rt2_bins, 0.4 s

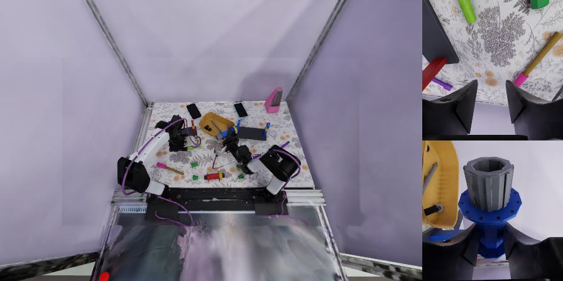R 346 -77 169, 85 52 2, -2 -1 100, 34. L 261 232 142, 13 -14 -98, -99 0 -13, 46. Camera -174 11 958, 51 2 -86, 1 -100 -2

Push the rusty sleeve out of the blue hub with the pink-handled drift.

0 128 128 128 128 128 128 255 108 154 113 136 133 105 121
